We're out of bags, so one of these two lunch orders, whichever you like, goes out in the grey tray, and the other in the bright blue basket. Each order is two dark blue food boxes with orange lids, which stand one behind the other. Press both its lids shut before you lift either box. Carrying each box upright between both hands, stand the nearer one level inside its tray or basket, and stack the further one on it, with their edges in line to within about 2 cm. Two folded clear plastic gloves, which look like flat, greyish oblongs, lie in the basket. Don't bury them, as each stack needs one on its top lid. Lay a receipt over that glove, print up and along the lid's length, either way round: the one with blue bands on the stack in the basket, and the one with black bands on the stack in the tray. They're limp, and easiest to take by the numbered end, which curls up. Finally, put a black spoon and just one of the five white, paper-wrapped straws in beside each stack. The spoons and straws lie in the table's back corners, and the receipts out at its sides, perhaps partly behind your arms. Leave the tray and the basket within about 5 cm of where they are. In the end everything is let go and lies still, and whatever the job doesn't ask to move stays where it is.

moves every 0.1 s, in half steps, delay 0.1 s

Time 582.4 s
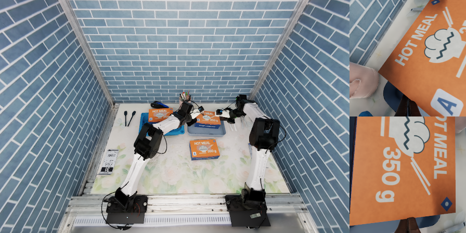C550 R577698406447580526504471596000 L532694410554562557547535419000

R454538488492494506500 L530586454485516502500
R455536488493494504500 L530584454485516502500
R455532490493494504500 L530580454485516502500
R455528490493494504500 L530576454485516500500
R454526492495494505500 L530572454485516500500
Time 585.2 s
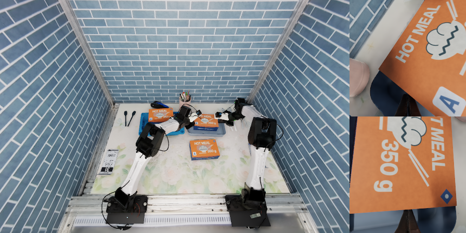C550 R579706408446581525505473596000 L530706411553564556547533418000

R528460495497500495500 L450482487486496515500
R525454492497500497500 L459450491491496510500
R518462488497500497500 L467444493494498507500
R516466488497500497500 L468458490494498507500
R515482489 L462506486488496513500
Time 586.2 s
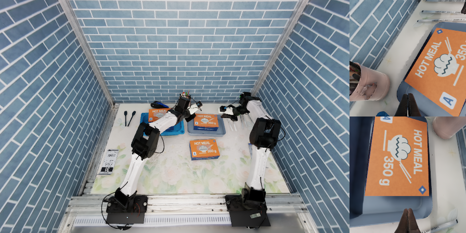C550 R580693408441577525504472596000 L530686413557557558547536419000

R519508499499504489500 L460564488481494518500
R517508498498504491500 L466558487483494516500
R511506499500502492500 L476550488486496513500
R505504497 L487538488492496508500
R502502499 L494524492495498505500
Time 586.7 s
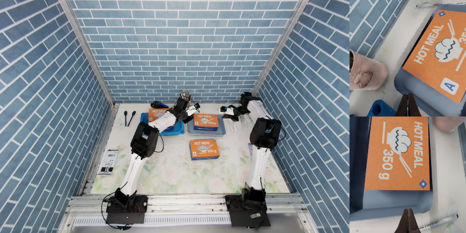C550 R582694408445579525505472596000 L525691412552564556546533418000

L499512498
R498496501 L504500501
R498496501 L505496503
R498496499 L505496503
L506496502
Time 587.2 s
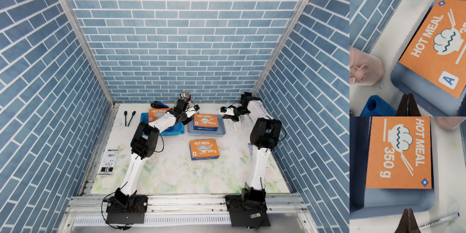C550 R583694408446580525504473596000 L524694411550567555546533418000

L506496502
L506496502
L505496503
L503496503
L503496503
L503496503
L503496505
L503496503
L503498503
hold
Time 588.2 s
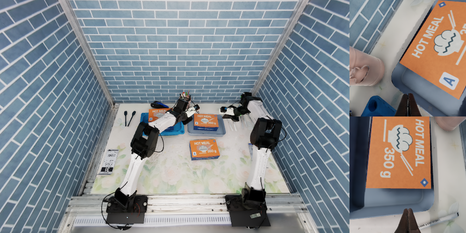C550 R583694408446580526504472596000 L524693411551566555546533418000

hold
hold
hold
R491504471499498504500 L499498473502506501500
R484506442 L498494446504514499500
R485502440499496504500 L493494438504514499500
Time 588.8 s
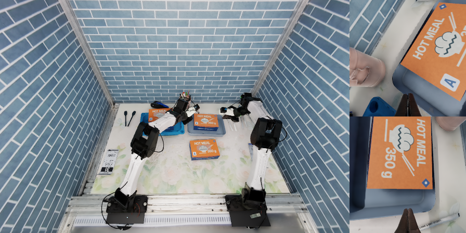C550 R582695405445580524504473596000 L524694410551566555546533418000

R483490446505496503500 L494470426509520498500
R483490448509494504500 L501442426519522492500
R479502429507494504500 L499436417521526491500
R486500451505496503500 L502442436519522492500
R487500455507496504500 L504452437519522492500
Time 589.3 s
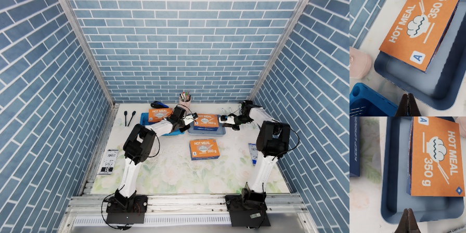C550 R578696389442579521502476597000 L521696396555566551538535414000

R484500450507496504500 L498464429516522494500
R480506427503494505500 L491476409514524495500
R485500447503496503500 L498470429514522495500
R485498453505496503500 L499466432516522494500
R483504446505496505500 L498470429516522494500
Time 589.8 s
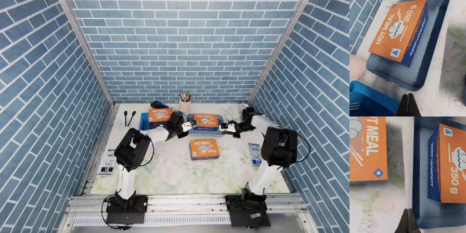C550 R575696376441578521500474596000 L520694384561562549530539413000

R478510424500494506500 L490480411516524496500
R484506444501496504500 L496480429514522495500
R482512452503494505500 L498482429514522493500
R478522449503494505500 L495490424516524494500
R475534436501494504500 L489502408516526494500
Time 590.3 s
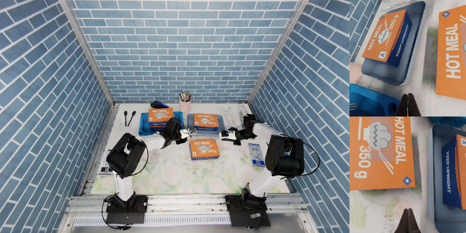C550 R572698362438576520498472596000 L517695371567558546520545413000

R478546457 L494516412516526494500
R481552487 L502520430516522494500
R483554508 L504522445514520493500
R489550512 L505516458512516493500
R493538511 L506518470510512494500
